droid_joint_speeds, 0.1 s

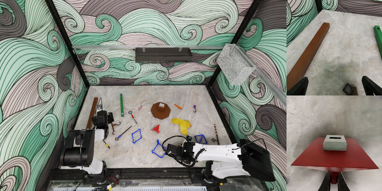R joints 68 76 32 -48 21 96, 120 -174 14, 34 -17 -93, -46 -89 -1, 12. L joints 1 88 25 30 -17 -8, 374 359 67, 81 30 -51, 33 -94 -4, 93. Camera -135 75 876, 65 -1 -76, -1 -100 1

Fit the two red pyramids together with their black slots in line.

[0.01, -0.03, 0.07, -0.08, 0.01, 0.00, 1.00, -0.11, -0.11, 0.05, -0.20, -0.10, -0.08, 0.04]
